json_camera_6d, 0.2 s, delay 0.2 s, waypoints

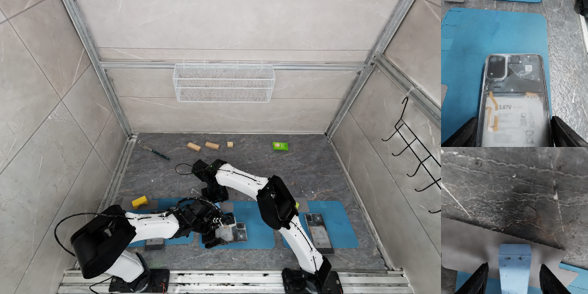R -25 244 936, -2 66 75, 95 -24 23, 56. L 12 339 837, 69 45 57, 8 73 -67, 77. Camera 891, 1 -66 -75
{"right": {"position": [-0.025, 0.244, 0.936], "rotation": [-0.326, -0.716, 0.617, 0.945, -0.235, 0.227], "gripper": 0.056}, "left": {"position": [0.012, 0.339, 0.837], "rotation": [0.724, -0.505, -0.469, 0.076, 0.735, -0.674], "gripper": 0.077}}

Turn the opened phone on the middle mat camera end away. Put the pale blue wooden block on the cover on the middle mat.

{"right": {"position": [-0.015, 0.218, 0.906], "rotation": [-0.325, -0.715, 0.619, 0.946, -0.234, 0.226], "gripper": 0.056}, "left": {"position": [0.018, 0.329, 0.835], "rotation": [0.671, -0.654, -0.349, 0.361, 0.700, -0.617], "gripper": 0.056}}
